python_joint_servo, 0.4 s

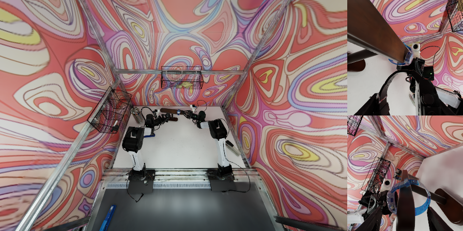R joints 14 141 83 67 -56 73, 525 -38 143, 35 93 9, 42 -7 -90, 61. L joints -8 110 52 48 48 -63, 453 118 162, 56 -82 -11, -21 -27 94, 64. Camera -108 64 896, 62 0 -78, 0 -100 0
right.servo_j([0.240, 2.456, 1.451, 1.170, -0.970, 1.278])
right.gripper.move(0.061)
left.servo_j([-0.145, 1.915, 0.901, 0.841, 0.839, -1.104])
left.gripper.move(0.064)

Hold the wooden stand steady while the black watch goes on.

right.servo_j([0.237, 2.458, 1.446, 1.178, -0.971, 1.286])
right.gripper.move(0.060)
left.servo_j([0.002, 1.973, 0.965, 0.980, 1.008, -1.248])
left.gripper.move(0.063)
